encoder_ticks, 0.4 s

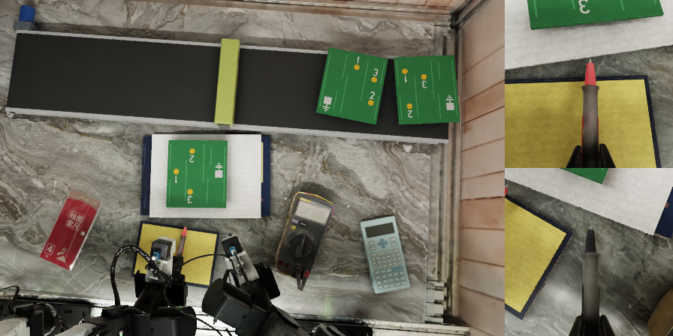R joints 62 61 34 -39 15 33, 148 -120 87, 40 23 -89, 43 -90 -4, 12. L joints -79 90 44 -25 -33 -68, 145 21 58, 59 -18 -79, -14 -98 12, 12. Camera 252 -144 981, 11 2 -99, 7 -100 -1
2750,2739,2435,1606,2220,2428,12,1144,3070,2552,1767,1670,1270,12

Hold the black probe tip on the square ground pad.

2838,2676,2386,1673,2319,2419,0,1137,3090,2550,1769,1629,1282,0
